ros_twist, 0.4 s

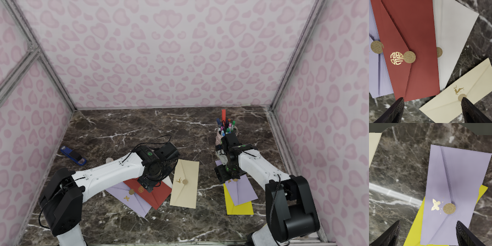R 289 -246 70, 15 1 -99, 37 -93 4, 76. L 269 55 103, 25 5 -97, 71 -69 14, 76. Camera -106 -57 917, 63 -1 -78, -2 -100 0

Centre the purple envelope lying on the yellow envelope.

right_twist: {linear: {x: 0.000, y: 0.000, z: 0.000}, angular: {x: 0.00, y: 0.00, z: 0.00}}
right_gripper: {position: 0.077}
left_twist: {linear: {x: -0.019, y: 0.045, z: -0.032}, angular: {x: 0.09, y: 0.01, z: 0.08}}
left_gripper: {position: 0.077}
